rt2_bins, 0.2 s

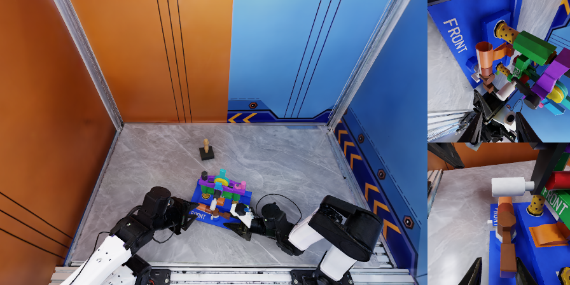R 190 2 60, 31 89 -34, 94 -33 0, 33. L 187 123 148, 46 -66 -60, 68 -18 71, 40. Camera -135 49 872, 66 1 -75, 1 -100 -1

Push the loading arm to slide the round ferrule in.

0 123 132 129 114 134 109 162 128 128 128 128 128 128 143
